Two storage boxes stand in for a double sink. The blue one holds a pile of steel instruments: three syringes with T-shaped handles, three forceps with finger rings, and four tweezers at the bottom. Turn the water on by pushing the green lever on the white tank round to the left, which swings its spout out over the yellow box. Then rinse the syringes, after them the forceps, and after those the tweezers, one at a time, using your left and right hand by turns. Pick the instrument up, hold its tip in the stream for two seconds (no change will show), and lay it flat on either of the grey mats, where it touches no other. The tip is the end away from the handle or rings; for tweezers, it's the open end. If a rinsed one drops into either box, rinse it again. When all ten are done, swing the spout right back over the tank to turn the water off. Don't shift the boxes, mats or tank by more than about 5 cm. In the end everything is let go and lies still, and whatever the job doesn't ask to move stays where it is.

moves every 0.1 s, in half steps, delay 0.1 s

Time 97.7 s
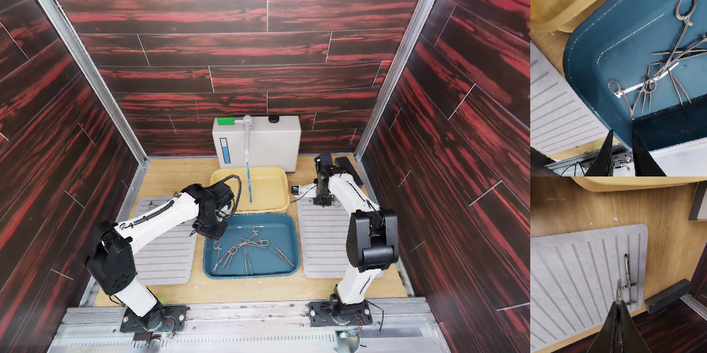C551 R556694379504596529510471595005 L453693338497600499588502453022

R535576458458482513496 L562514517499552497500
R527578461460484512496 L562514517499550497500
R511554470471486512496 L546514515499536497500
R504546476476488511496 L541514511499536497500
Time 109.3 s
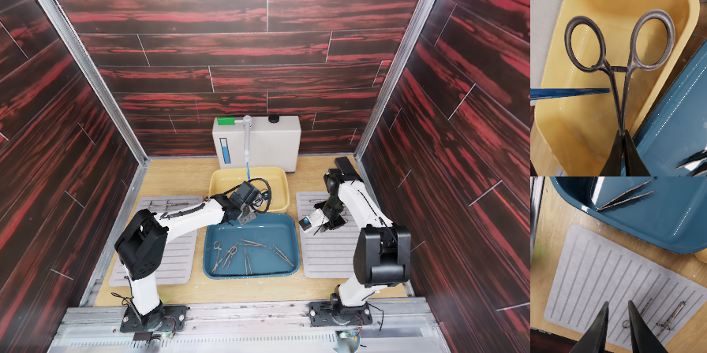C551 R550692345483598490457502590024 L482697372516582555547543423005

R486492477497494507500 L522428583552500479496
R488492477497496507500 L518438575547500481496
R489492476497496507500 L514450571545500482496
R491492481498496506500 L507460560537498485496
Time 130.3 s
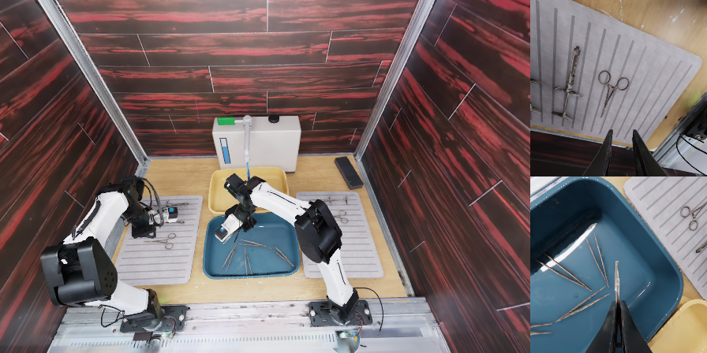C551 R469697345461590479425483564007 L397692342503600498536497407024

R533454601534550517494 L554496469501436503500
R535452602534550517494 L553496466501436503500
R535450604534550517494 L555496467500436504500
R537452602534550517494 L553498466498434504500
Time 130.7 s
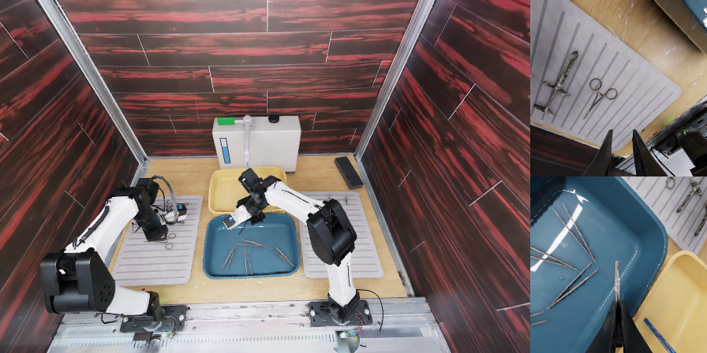C551 R477697357455589497442473577007 L407691339502600499559498419024

R539450603536552517494 L552498465498434504500
R539448603536552517494 L549500466498434504500
R540444606536552517494 L549498466500434504500
R537442607536550517494 L546498469500436504500
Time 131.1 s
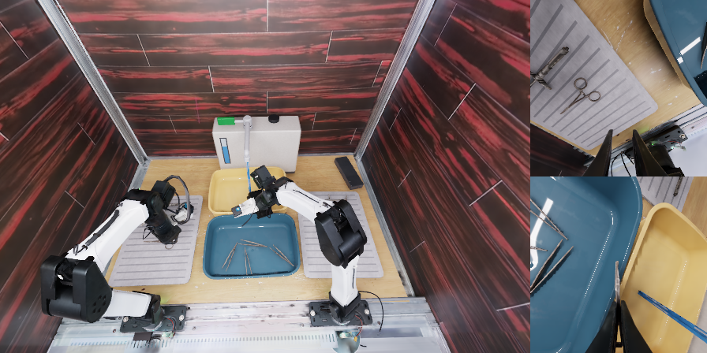C551 R485697368454587516462464585007 L416691335501600498578498438024

R526442583531538513494 L528498475501450503500
R525442575531536513494 L508500482501466503500
R523442568529534512494 L495500487503478503500
R524442567529534512494 L494500489503488503500
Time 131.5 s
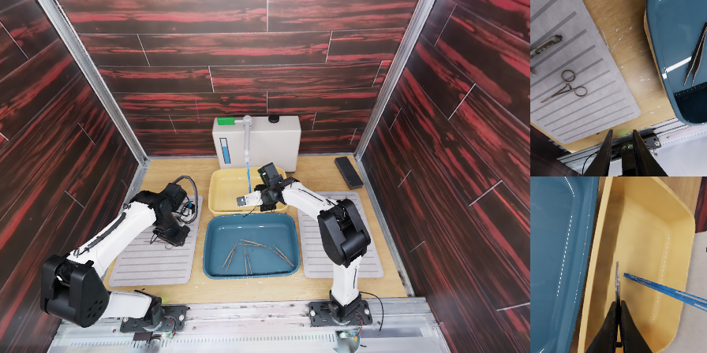C551 R491697379456583533481455587007 L423691333501600498591498458024

R522442561528530512494 L493500491503492503500
R519440558526526511494 L493500491
R516440550524522510494 L496500494
R515442547524520510494 L497500497
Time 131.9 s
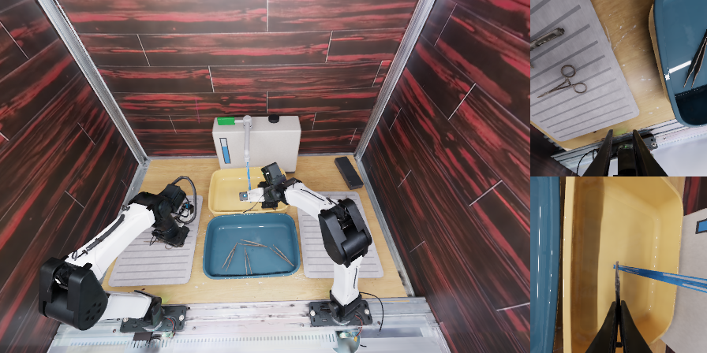C551 R494696385458581541491451587007 L423690332501600498592499462024

R512444544524520510494
R513446542522518509494
R513446540522518509494
R513446540522518509494
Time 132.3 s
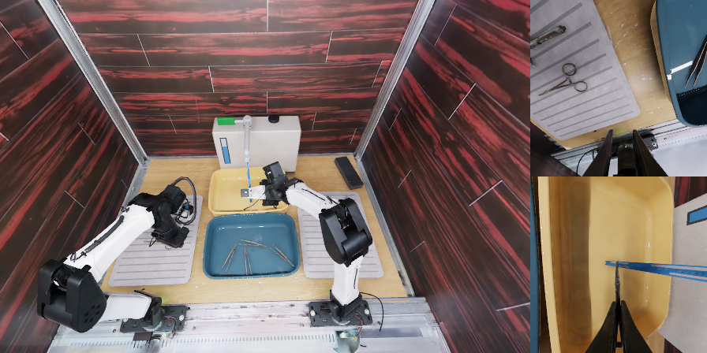C551 R496695388460579546496448585007 L422691331500600498593500462024

R511448535520516509494
R507450529518514508494
R504448526517512507494
R503450523517510507494
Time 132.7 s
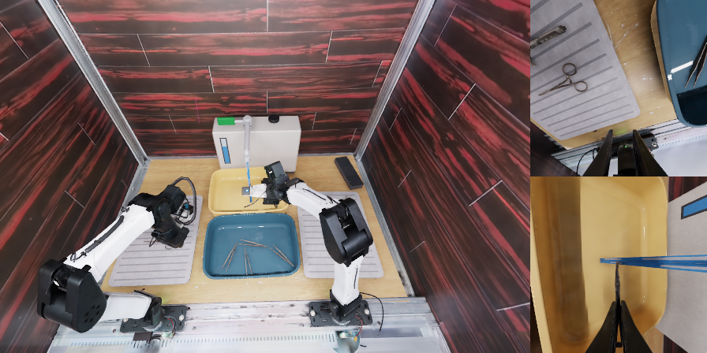C551 R497695389460578549499447585007 L422691331500600498593500462024

R503450523517508507494
R503450523517508507494
R502454520515508506494
R500462515513506505494
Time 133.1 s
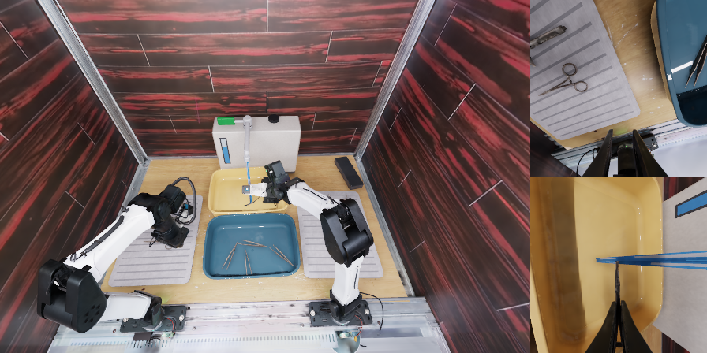C551 R497693391461576552502444583007 L422691331500600499593500462024

R500476511507502503494
R498492506
hold
hold
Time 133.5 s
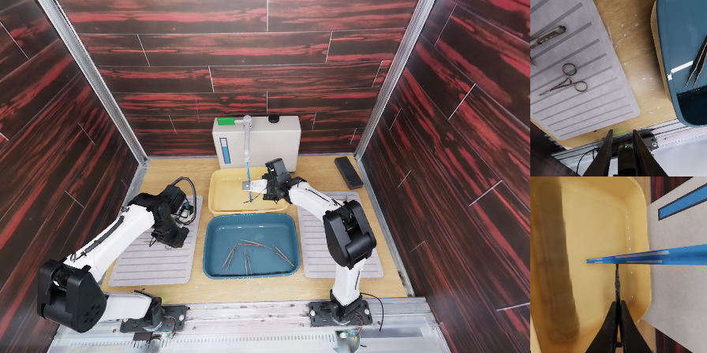C551 R497689392460573556505441580007 L422691331500600499593500462024

hold
hold
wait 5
R501506498
R501506498
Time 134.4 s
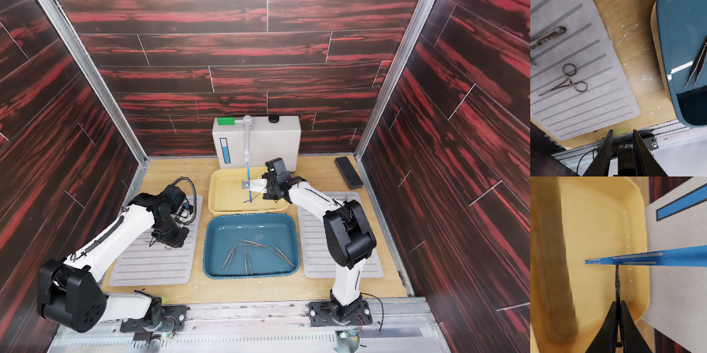C551 R497688393460572556505440580007 L422691331500600499593500462024

R501506498
R499506497
R499506497
R499506497
R499504497
R499504497
R499504497
R498504499
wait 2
R521504485495500502494
R543504470488500502494
R566506456483498504494
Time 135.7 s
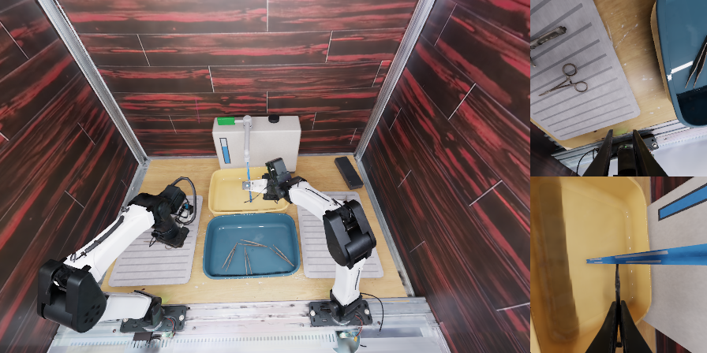C551 R498689392460573555505442581007 L422691331500600499593500462024

R579500442481498503494
R577490437482496506494
R571490434482494507494
R568496431480492507494
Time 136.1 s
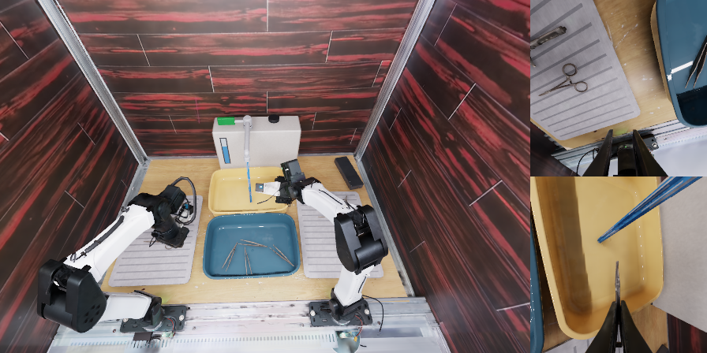C551 R511691387460578549507450586007 L422691331500600499593500462024

R569504429478492506494
R568506427477490508494
R567506424477490508494
R565504423475490507494
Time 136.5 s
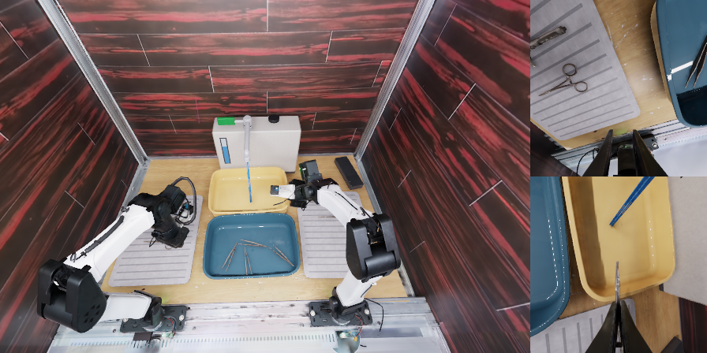C551 R522691381458580542508457590007 L422691331500600499593500462024

R564504421475490507494
R562506420475488507494
R564508416475488509494
R562508415475488509494 L527502498
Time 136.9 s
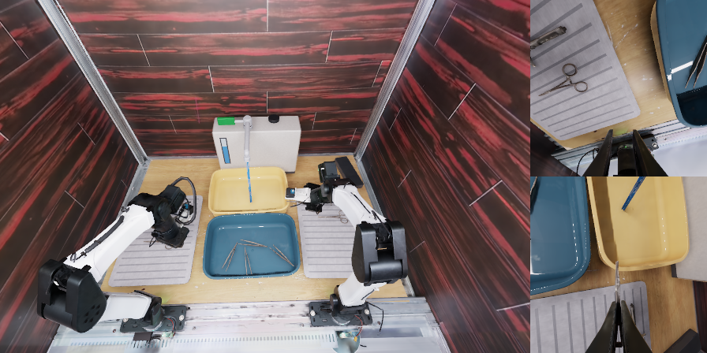C551 R536691373455583533508468594007 L422691331500600499593500462024

R560510415473488508494 L555504497
R554516414472488510494 L577508498
R550524417472488510494 L584510503498494499500
R543540425471488512494 L585512510500488500500
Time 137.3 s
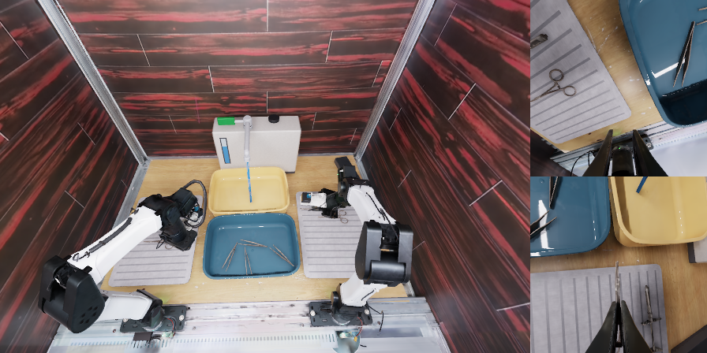C551 R549693366453585524508477597007 L431691329499600498590500457024

R537558429469488511494 L589510516503486499500
R528574434469488513494 L591510515503486497500
R521580435469490513494 L591512515503486497500
R513576443471492512494 L588514513501486498500
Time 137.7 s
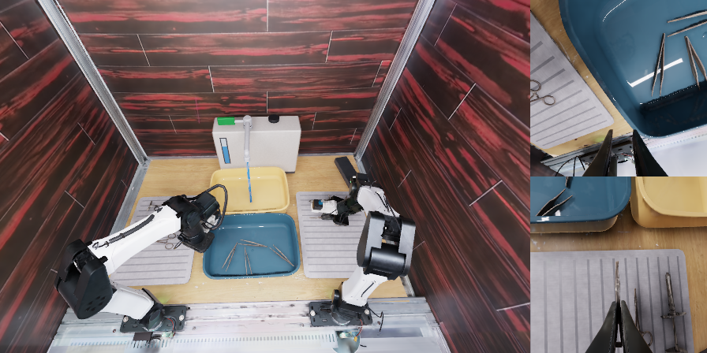C551 R558701360450586513506488599007 L444694328499600498590500456024

R506564450476492511494 L581514513501486498500
R500546459481494509494 L564512512501488498500
R496534464486496507494 L554512512501488498500
R494524469489496506494 L545510510501490498500
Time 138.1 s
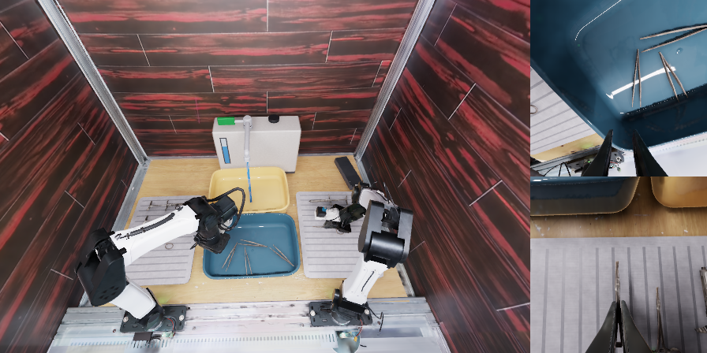C551 R561711356448585504503497600007 L456696329499600498591500458024

R493520471491498505494 L543510512501492498500
R493518471491498505494 L537508509501492498500
R493516471491500505494 L533508510500492500500
R491514470489500506494 L527506509500494500500
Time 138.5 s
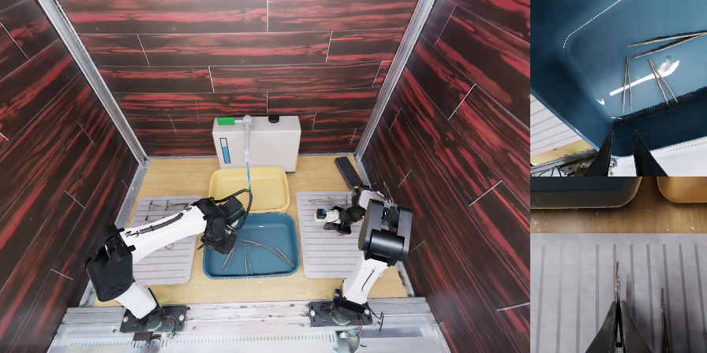C551 R561713356447585504502497600007 L461697329499600499591500459024

R490518472489500506494 L520504509
R491522470489500506494 L512504507
R489524469489500506494 L510502508
R489522469489500506494 L510502508
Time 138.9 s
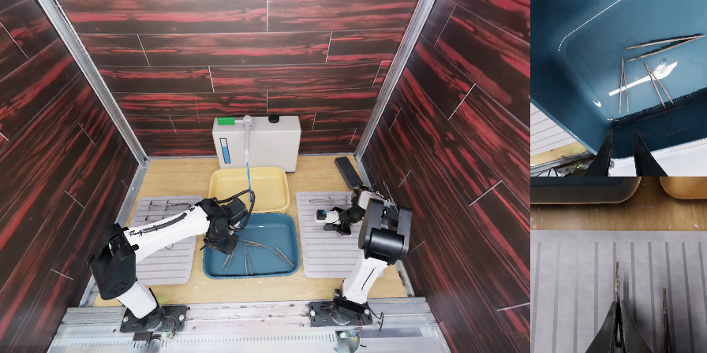C551 R561715356447585504502496600007 L462698329499600499591500460024

R490516472490500504494 L510502508
R489510474490500504494 L508502506
R488508471489500506494 L505502504
R488508471489500506494
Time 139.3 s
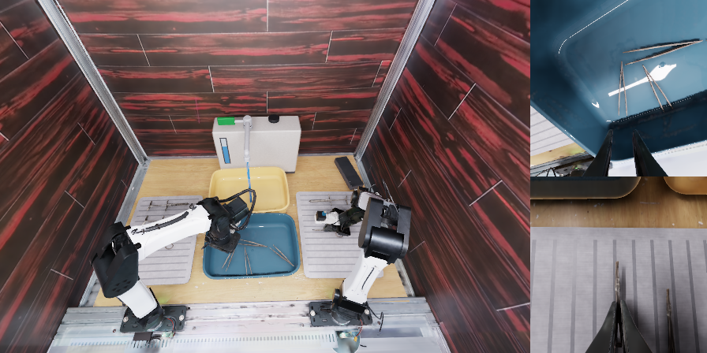C551 R561717356447585504502496600007 L463698330499600499592500461024

R489508469489500506494
R489506469489500506494
R489504474490500504494
R491500481491500505494
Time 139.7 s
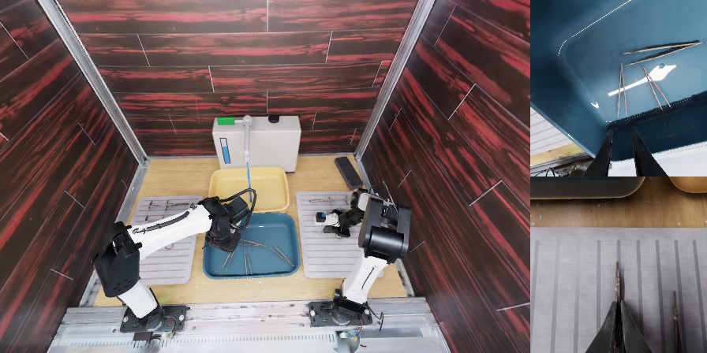C551 R561718354447585503502498600007 L464698330499600499592500461024

R493498486494500504494
R496498490
R496500494
hold
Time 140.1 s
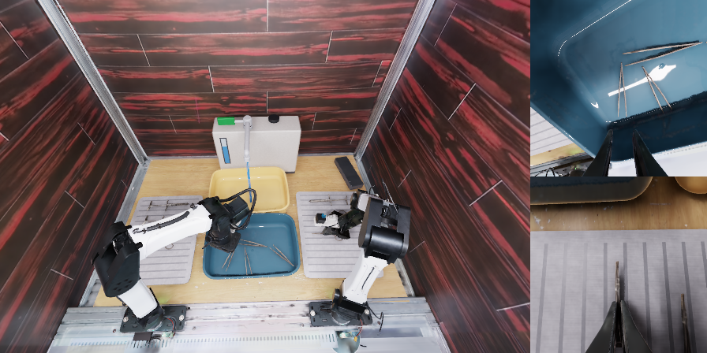C551 R560718352446584500502501600007 L464698330499600499592500461024

hold
hold
hold
R500500500500500500518 L502526505500498500506
R500500500500500500518 L505552513500498500506
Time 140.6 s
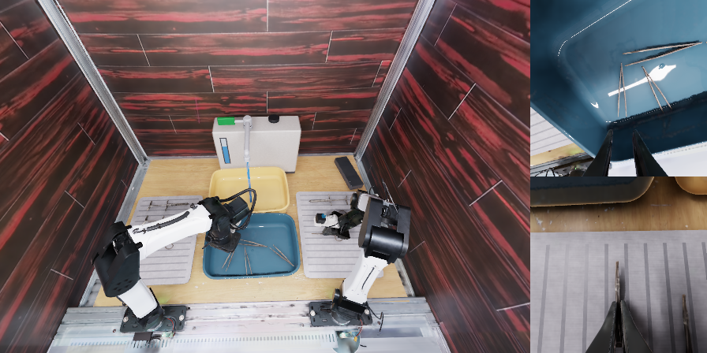C551 R560718352445584500502501600007 L464698330499600499592500461024

R500500500500500500515 L506572518500496500508
L504582517500496500505
R500486500 L501570513
R502472501 L502556512
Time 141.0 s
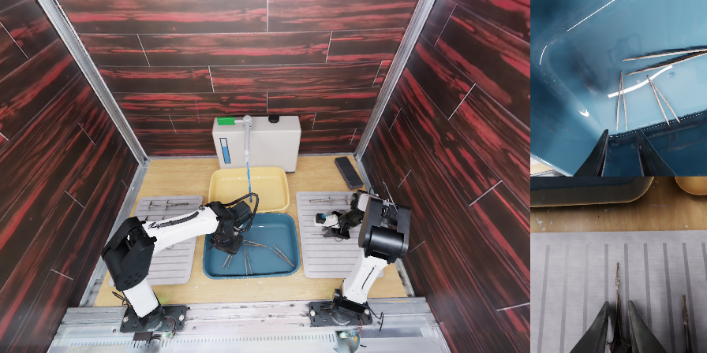C551 R560718352445584500502501600023 L465708332498600498592501462034

R502446501 L501540507
R503420508 L500534504
R505398513508500497500 L497530503
R504386510508500497500 L494528500
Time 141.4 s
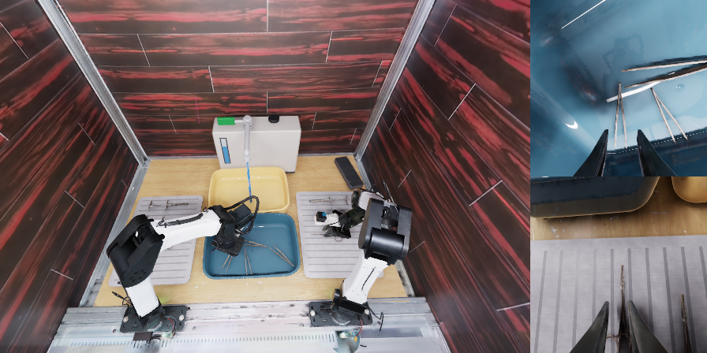C551 R559714351444583497502505600023 L466712333499600499593500462034

R503402503 L492526499
R502412496 L491526496
R500418494 L491528496
R500436496 L489532495
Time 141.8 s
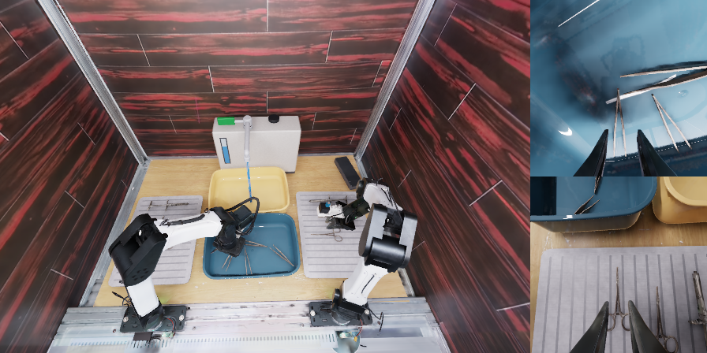C551 R560700353445583499502503600023 L466715333500600500593500462034

R501454498 L489532495
R501470498 L489526495
R503476503506500496500 L491518496
R503478508508500497500 L491514496
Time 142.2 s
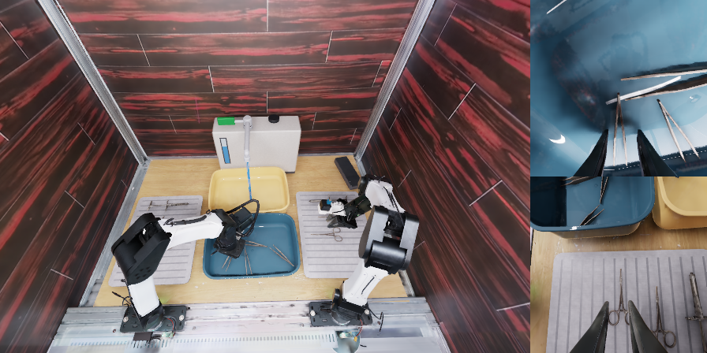C551 R559695351444583497502505600023 L466718333500600500593500462034

R505480509508500497500 L489512495
R504488506506500496500 L487512495
R503496503 L487512495
L489510495497498503466
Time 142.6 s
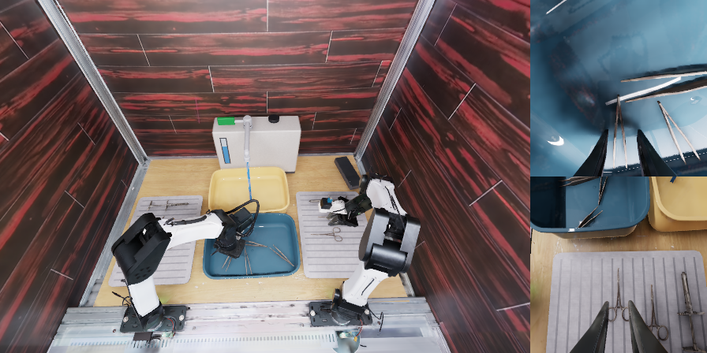C551 R560693352445583500502501600023 L466719333500600500593500462034

L494506498497500501466
L498504499497500501487
L497506497499500502493
L497504497499500502493
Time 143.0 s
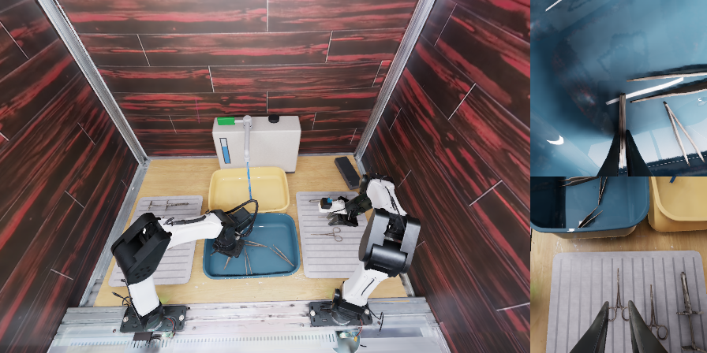C551 R560692352445583500502501600023 L465719333500600500593500463007

L495504496499500502493
L495506496
L497506497
L498490495
L498476495
L498450495
L497424497
L504400502
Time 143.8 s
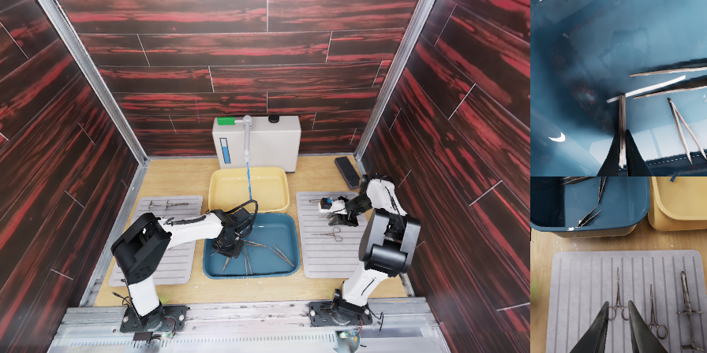C551 R560693352446584500502501600023 L464718332498600497593501463008

L510388507504500495493
L507392505505500493493
L503404499504500495493
L498426495
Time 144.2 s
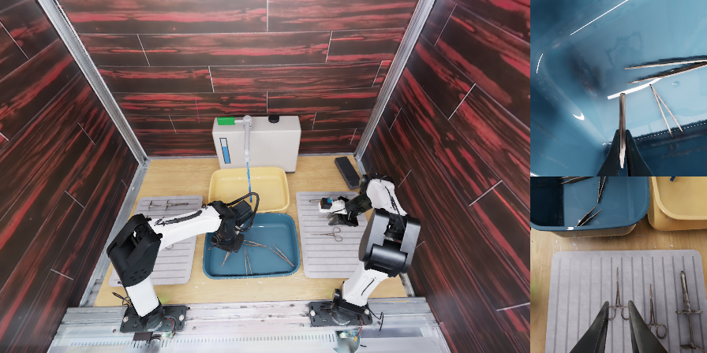C551 R560693353446584500502501600023 L465708333497600497593501463008

L499432497
L503436499504500495493
L506434502507500494493
L507434505508500492493
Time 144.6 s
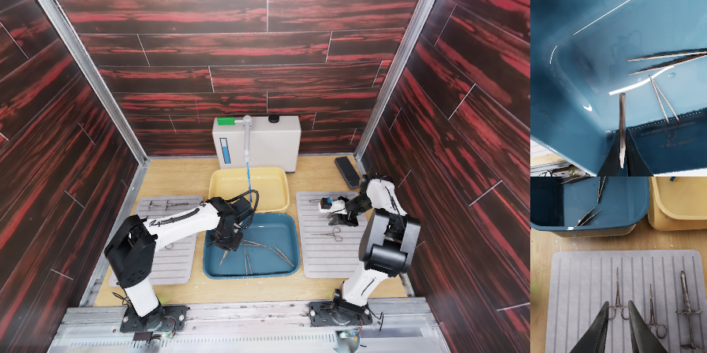C551 R560693353446584500502501600023 L464704332495600496593503463007

L506436502508500492493
L506436502508500490493
L506436502508500490493
L507440503508500490493
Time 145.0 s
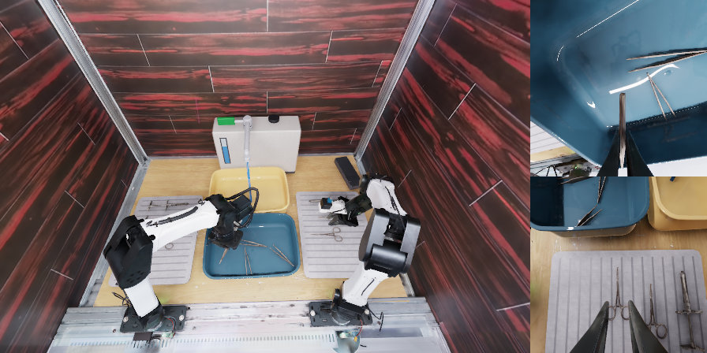C551 R560693353446584500502501600023 L464700332495600495593503463007

L507446505508502490493
L507452505508502492493
L507454503508502492493
L507456505508500490493
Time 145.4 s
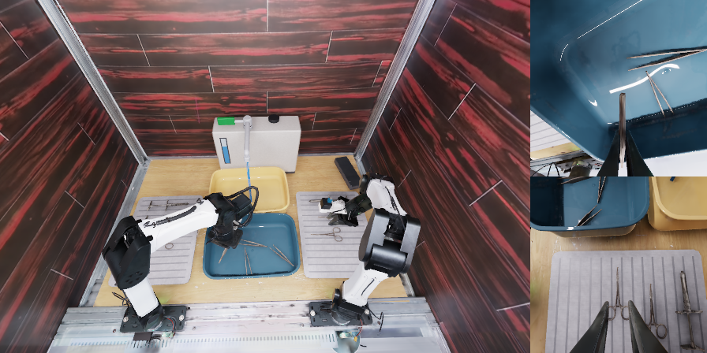C551 R560693353446584500502501600023 L464699332495600495593503463007

L508458506508502490493
L507462503508502492493
L506474502504502495493
L502492501
